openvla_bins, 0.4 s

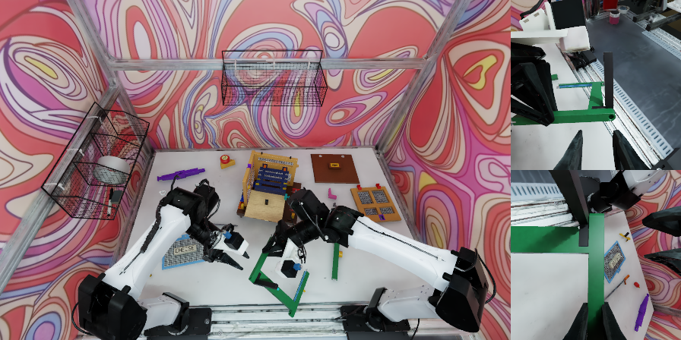R 36 233 703, -76 54 37, -64 -71 -30, 14. L -36 240 646, 76 64 15, -48 69 -54, 26. Camera 905, -1 -63 -77

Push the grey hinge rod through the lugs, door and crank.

131 131 134 114 149 156 0 119 113 171 133 97 138 72
